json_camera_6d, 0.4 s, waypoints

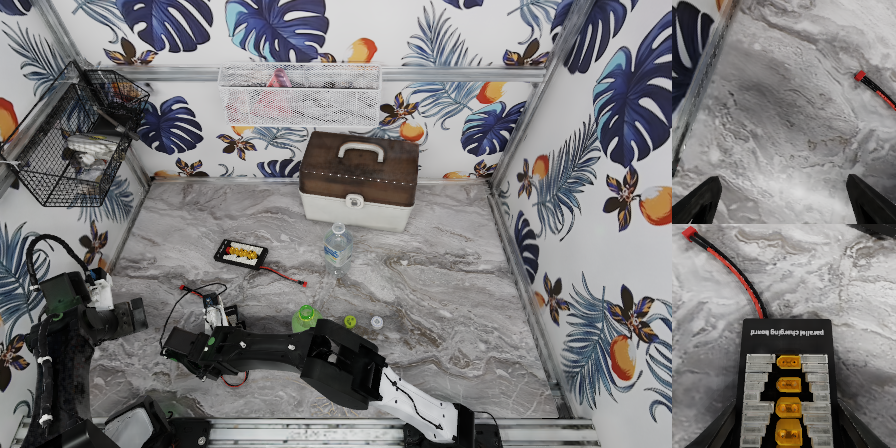R -265 266 891, -18 0 98, 96 -23 17, 68. L -476 216 816, -17 19 97, 94 -26 22, 92. Camera 885, 0 -62 -78
{"right": {"position": [-0.265, 0.266, 0.891], "rotation": [-0.224, -0.974, -0.036, 0.959, -0.227, 0.172], "gripper": 0.068}, "left": {"position": [-0.476, 0.216, 0.816], "rotation": [-0.295, -0.947, 0.129, 0.940, -0.264, 0.215], "gripper": 0.092}}

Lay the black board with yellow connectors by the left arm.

{"right": {"position": [-0.263, 0.267, 0.894], "rotation": [-0.228, -0.973, -0.028, 0.959, -0.230, 0.166], "gripper": 0.087}, "left": {"position": [-0.476, 0.216, 0.816], "rotation": [-0.295, -0.947, 0.130, 0.940, -0.264, 0.215], "gripper": 0.092}}
